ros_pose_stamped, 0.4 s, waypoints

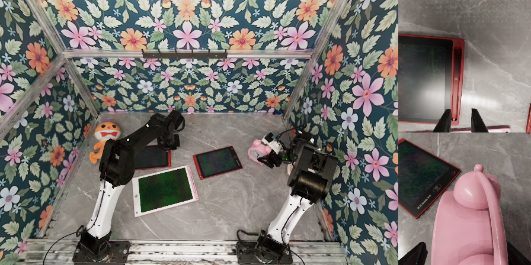R 409 -375 73, 46 60 -65, 79 -62 -1, 81. L 442 87 61, 15 4 -99, 17 -99 -2, 22. Camera -131 -67 898, 63 1 -78, 1 -100 0
right_pose: {position: {x: 0.4091, y: -0.3755, z: 0.0725}, orientation: {x: -0.818, y: -0.395, z: -0.374, w: 0.189}}
right_gripper: {position: 0.0807}
left_pose: {position: {x: 0.4424, y: 0.0869, z: 0.0605}, orientation: {x: -0.993, y: -0.085, z: -0.079, w: 0.015}}
left_gripper: {position: 0.0224}

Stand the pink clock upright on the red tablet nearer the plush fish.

right_pose: {position: {x: 0.4091, y: -0.3755, z: 0.0705}, orientation: {x: -0.817, y: -0.396, z: -0.375, w: 0.186}}
right_gripper: {position: 0.0741}
left_pose: {position: {x: 0.4428, y: 0.0860, z: 0.0610}, orientation: {x: -0.993, y: -0.084, z: -0.079, w: 0.014}}
left_gripper: {position: 0.0240}
